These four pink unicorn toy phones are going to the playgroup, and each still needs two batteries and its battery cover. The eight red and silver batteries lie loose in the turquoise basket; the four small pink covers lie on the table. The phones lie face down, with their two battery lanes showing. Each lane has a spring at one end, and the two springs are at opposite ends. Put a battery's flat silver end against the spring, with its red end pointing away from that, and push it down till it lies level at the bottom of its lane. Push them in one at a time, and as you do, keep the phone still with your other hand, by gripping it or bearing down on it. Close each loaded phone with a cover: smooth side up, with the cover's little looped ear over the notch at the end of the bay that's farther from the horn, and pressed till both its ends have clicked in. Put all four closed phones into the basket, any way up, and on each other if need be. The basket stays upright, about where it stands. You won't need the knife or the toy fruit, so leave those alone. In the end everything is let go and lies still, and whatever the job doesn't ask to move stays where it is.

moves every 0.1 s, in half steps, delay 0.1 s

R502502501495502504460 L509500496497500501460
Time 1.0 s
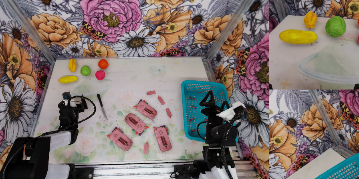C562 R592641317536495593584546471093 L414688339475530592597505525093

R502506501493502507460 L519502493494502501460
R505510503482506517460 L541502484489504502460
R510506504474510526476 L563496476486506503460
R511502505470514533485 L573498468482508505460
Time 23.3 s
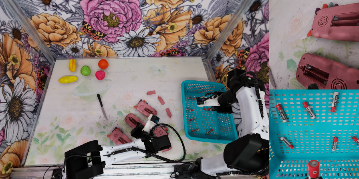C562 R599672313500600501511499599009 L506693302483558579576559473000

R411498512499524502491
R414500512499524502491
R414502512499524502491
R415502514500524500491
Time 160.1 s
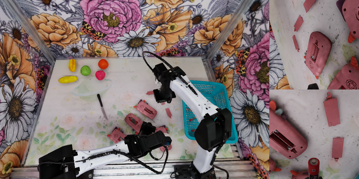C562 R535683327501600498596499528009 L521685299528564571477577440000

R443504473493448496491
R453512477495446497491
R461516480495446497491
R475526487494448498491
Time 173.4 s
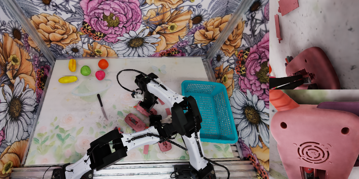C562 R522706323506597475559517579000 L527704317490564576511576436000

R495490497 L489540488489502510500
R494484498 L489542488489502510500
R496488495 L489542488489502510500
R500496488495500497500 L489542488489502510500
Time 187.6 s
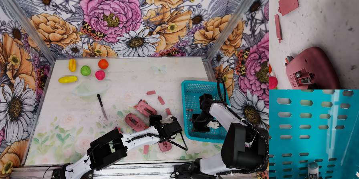C562 R588709295500598479500479402009 L527704317490564576511577437000

R500500500500500500491 L489540488489502510500
R500500500 L489542488489502510500
L489542488489502510500
L489542488489502510500
L489540488489502510500
L489542488489502510500
L489542488489502510500
L489540488489502510500
L489542488489502510500
R500486500 L489542488489502510500
R500472500 L489542488489502510500
R500428500 L489542488489502510500
R500384500 L489542488489502510500
R494350510504496500491 L489540488489502510500
R488338504504492500491 L489542488489502510500
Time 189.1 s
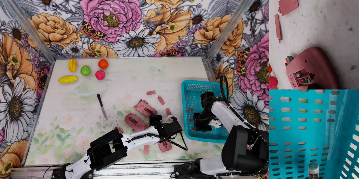C562 R588701296500598479500479402009 L527704317490564576511577437000

R463362498501478506491 L489542488489502510500
R443386497500464507491 L489542488489502510500
R430416502504454509491 L489540488489502510500
R427432510507450512491 L489540488489502510500
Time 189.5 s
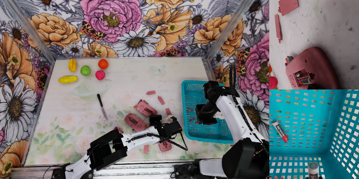C562 R583683300502598482511482402009 L527704317490564576511577437000

R427442518511448512491 L489542488489502510500
R426444524515448514491 L489542488489502510500
R425446528516448515491 L489542488489502510500
R424448530516448515491 L489542488489502510500
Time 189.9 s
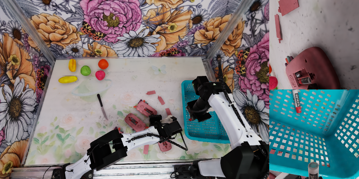C562 R571676304503599488539488409009 L527704317490564576511577437000

R425450533516446515491 L489542488489502510500
R424452534515446514491 L489542488489502510500
R424454534515446514491 L489542488489502510500
R424454534515446514491 L489542488489502510500
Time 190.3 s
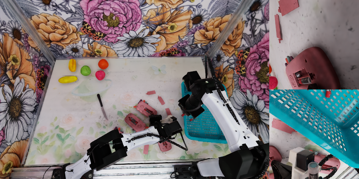C562 R561670309501600495561496421009 L527704317490564576511577437000

R425454533517446514491 L489542488489502510500
R424454534517444514491 L489542488489502510500
R424454534520444513491 L489542488489502510500
R422452536520444513491 L489540488489502510500
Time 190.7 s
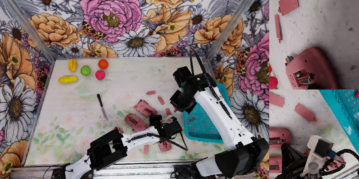C562 R550666313498600501580503440009 L527704317490564576511577437000

R421452535522444514491 L489540488489502510500
R420450539522444514491 L489542488489502510500
R419452538522444514491 L489542488489502510500
R418450540525444513491 L489542488489502510500
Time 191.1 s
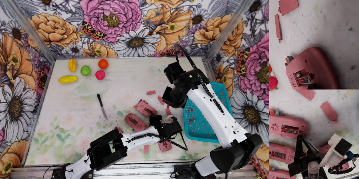C562 R541662317494600507591508459009 L527704317490564576511577437000

R420454537525442513491 L489542488489502510500
R420454537524442515491 L489542488489502510500
R427466536519440515491 L489542488489502510500
R431478534516440512491 L489540488489502510500
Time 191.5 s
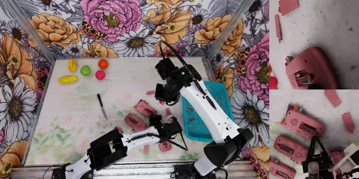C562 R531658322489599512598513487009 L527704317490564576511577437000

R443500526509438508491 L489540488489502510500
R450514518503438507491 L489542488489502510500
R464530512498438503491 L489542488489502510500
R470538509496438502491 L489542488489502510500
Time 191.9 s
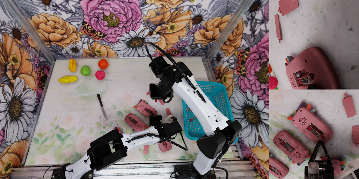C562 R526664325488599506599511513009 L527704317490564576511577437000

R475544505493440503491 L489542488489502510500
R479550503490440501491 L489542488489502510500
R482558503488440500491 L489542488489502510500
R484564499485440498491 L489542488489502510500
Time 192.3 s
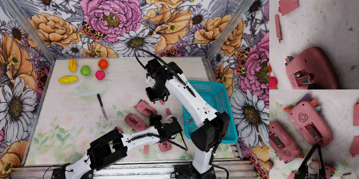C562 R525674325492600496592509537009 L527704317490564576511577437000

R485564498485442498491 L489542488489502510500
R489564495483442496491 L489542488489502510500
R489556495485444498491 L489542488489502510500
R490548496488450497491 L489542488489502510500
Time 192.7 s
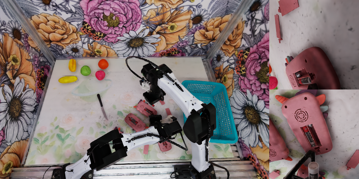C562 R525687325499599484581510558009 L527704317490564576511577437000

R488534500491456499491 L489540488489502510500
R490512501496468502491 L489540488489502510500
R489506502498472503491 L489542488489502510500
R489502502498476503491 L489540488489502510500
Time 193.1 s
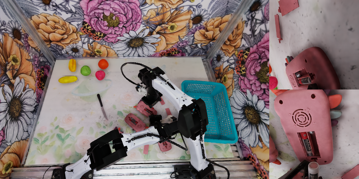C562 R525693325504598480572511569009 L527704317490564576511577437000

R489506502497478501491 L489542488489502510500
R487508501497480501491 L489542488489502510500
R487504501497480501491 L489540488489502510500
R489496502498484503491 L489540488489502510500
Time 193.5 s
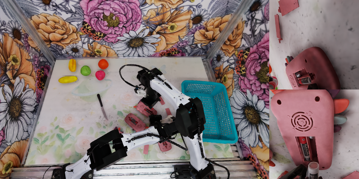C562 R525697325508597478566511574009 L527704317490564576511577437000

R489496502498484503491 L489542488489502510500
R491500499496484502491 L489540488489502510500
R491498499496486502491 L489542488489502510500
R491494499498490503491 L489542488489502510500
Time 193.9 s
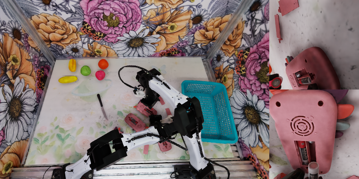C562 R525699325510597478563512577009 L527704317490564576511577437000

R489488498498492503491 L489542488489502510500
R489484498500494504491 L489542488489502510500
R489484498500494504491 L489542488489502510500
R489484498500494504491 L489540488489502510500
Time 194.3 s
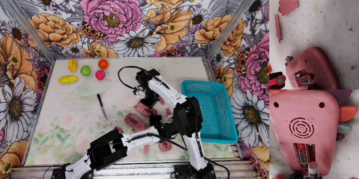C562 R525699325510597477561512578009 L527704317490564576511577437000

R491486499500494504491 L489540488489502510500
R492490497 L489542488489502510500
R496496495 L489542488489502510500
R498498496 L489542488489502510500
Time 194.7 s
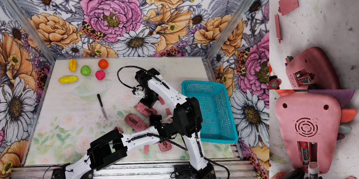C562 R524698325510597478559512580009 L527704317490564576511577437000

L489542488489502510500
L489542488489502510500
L489542488489502510500
L489540488489502510500
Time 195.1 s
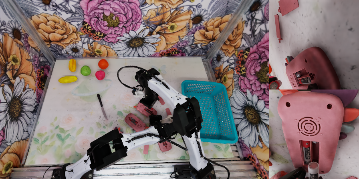C562 R524698325509597477559513580009 L527704317490564576511577437000

L489542488489502510500
L489542488489502510500
R497508501 L489542488489502510500
R497514501 L489542488489502510500
R497522501 L489542488489502510500
R497526498 L489542488489502510500
R498532496 L489540488489502510500
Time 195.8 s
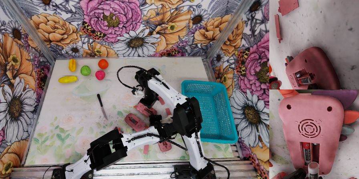C562 R523698325509597478558513580009 L527704317490564576511577437000

R498532496 L489542488489502510500
R498528499 L489542488489502510500
R498526499 L489542488489502510500
R499528497 L489542488489502510500
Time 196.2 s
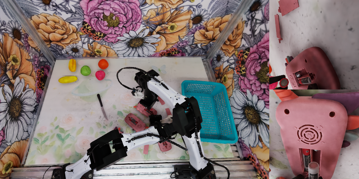C562 R523700325509597478558513580009 L527704317490564576511577437000

R499526497 L489542488489502510500
R502522497 L489542488489502510500
R501518498 L489542488489502510500
R502518497 L489542488489502510500
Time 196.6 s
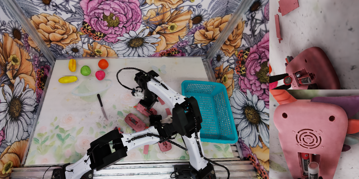C562 R523701325508597478558513580009 L527704317490564576511577437000

R502518497 L489540488489502510500
R502518497 L489540488489502510500
R502516497 L489542488489502510500
R501510498 L489542488489502510500
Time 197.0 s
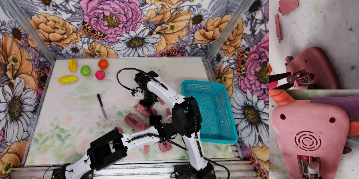C562 R523703325509597478558513580009 L527704317490564576511577437000

R501504498 L489542488489502510500
L489542488489502510500
L489542488489502510500
L489540488489502510500
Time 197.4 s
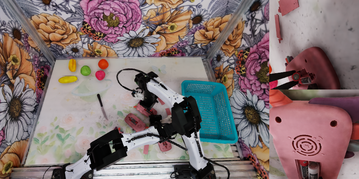C562 R523704325509597477559513580009 L527704317490564576511577437000

L489540488489502510500
L489542488489502510500
R500498500500500500514 L489542488489502510500
R500498500500500500511 L489542488489502510500
R500498500500500500509 L489542488489502510500
L489540488489502510500
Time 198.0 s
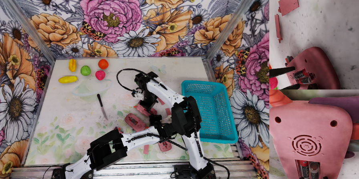C562 R523704325509597477559513580020 L527704317490564576511577437000

L489542488489502510500
L489542488489502510500
R493492503507500500500 L489542488489502510500
R487488509514500500500 L489542488489502510500
R484488511519500500500 L489540488489502510500
R484486514523502501500 L489542488489502510500
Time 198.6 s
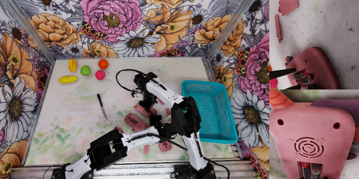C562 R522704324510597479559511580020 L527704317490564576511577437000

R488486516519502503500 L489542488489502510500
R491486518517502504500 L489542488489502510500
R493486519514500504500 L489542488489502510500
R494484517512500503500 L489542488489502510500
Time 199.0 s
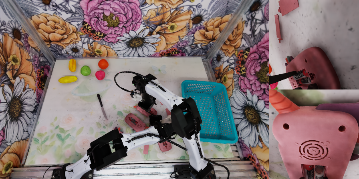C562 R522704324511598482560508580020 L527704317490564576511577437000

R495484516512500503500 L489542488489502510500
R495484516512500503500 L489542488489502510500
R495484516511498505500 L489542488489502510500
R496486514510498504500 L489542488489502510500
R501488506 L489542488489502510500
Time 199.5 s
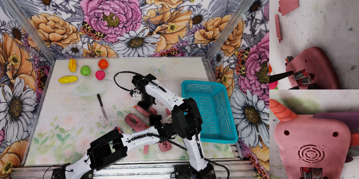C562 R520704326509599486559506580020 L527704317490564576511577437000

R504496498 L489540488489502510500
R505500496 L489540488489502510500
R505500496 L489542488489502510500
R503500495 L489542488489502510500
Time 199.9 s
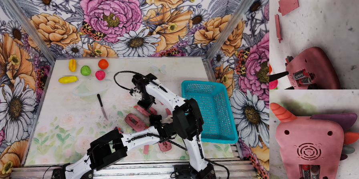C562 R520703327508599488559504580020 L527704317490564576511577437000

R503500495 L489542488489502510500
R503500495 L489542488489502510500
R503500495 L489540488489502510500
R502500497 L489542488489502510500
L489542488489502510500
L489542488489502510500
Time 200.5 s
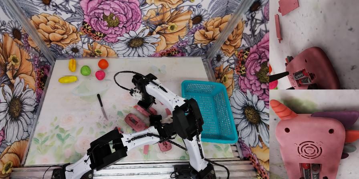C562 R520702326509599488559505580020 L527704317490564576511577437000

L489542488489502510500
L489542488489502510500
R503504502500502500486 L489542488489502510500
R505508503500502500486 L489542488489502510500
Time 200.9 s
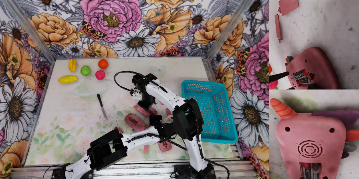C562 R520702326509599487559505581012 L527704317490564576511577437000

R505512503500502500494 L489542488489502510500
R505516503 L489542488489502510500
R505518503 L489542488489502510500
R506518502 L489542488489502510500
